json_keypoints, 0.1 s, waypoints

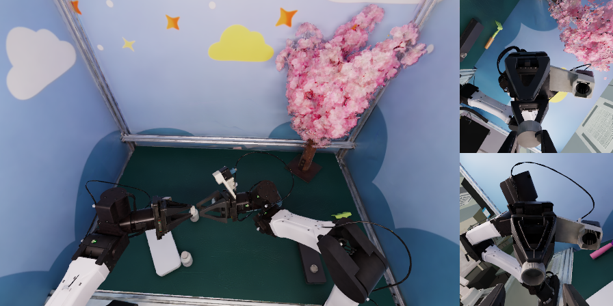R 241 77 306, -25 96 13, 76 28 -59, 51. L 231 116 313, 28 -95 -14, 60 6 80, 22. Camera -56 -1 860, 68 0 -73, -1 -100 0
{"right": {"points": [271.1, -38.5, 289.7, 214.5, 66.8, 326.7, 268.2, 86.5, 284.7]}, "left": {"points": [197.6, 229.4, 330.2, 244.0, 116.7, 329.7, 218.8, 114.3, 296.4]}}

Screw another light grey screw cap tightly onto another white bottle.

{"right": {"points": [284.3, -63.7, 281.2, 227.2, 41.7, 317.8, 281.8, 61.4, 275.9]}, "left": {"points": [201.4, 248.6, 341.3, 240.2, 135.0, 332.1, 227.9, 133.9, 316.4]}}
